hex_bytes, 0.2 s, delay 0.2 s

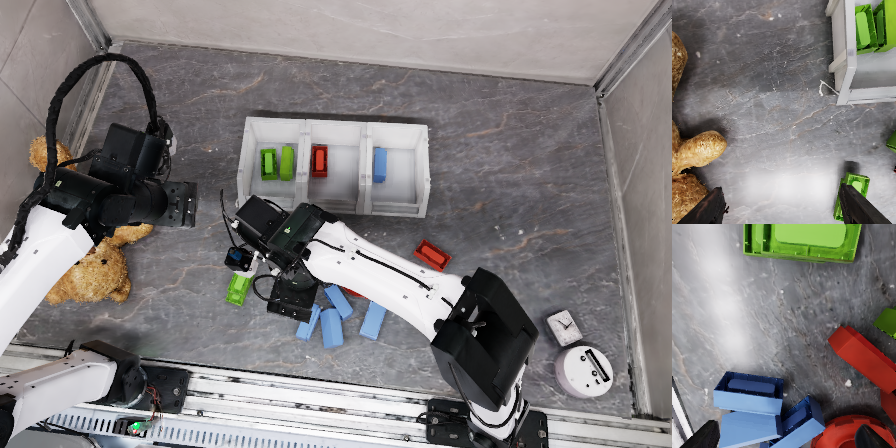R -51 786 217, -9 100 0, 24 2 97, 83. L -258 705 338, 5 91 42, 99 0 -11, 72. Camera 878, 1 92 39, 100 -2 0

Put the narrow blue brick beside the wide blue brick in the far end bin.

7FC7E88117F47FF7FF19E8008008008008008003F5
